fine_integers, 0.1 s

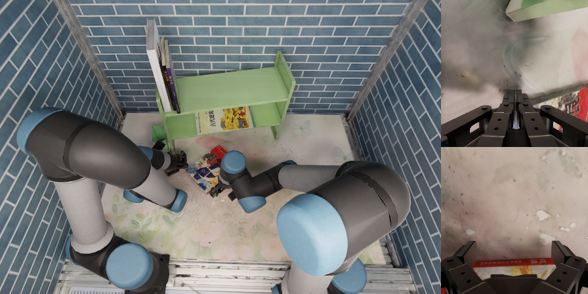R 328 39 31, 14 11 -98, -65 76 0, 85. L 436 217 24, 36 -39 -85, 58 -62 53, 1. Camera -113 29 1000, 55 3 -83, 2 -100 -2
32820,3851,3055,-10223,27921,859,8490,43635,21720,2377,24246,9578,2735,117

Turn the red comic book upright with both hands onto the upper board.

33613,4086,1976,-9945,28079,894,8500,43635,21720,2377,24250,9586,2723,1
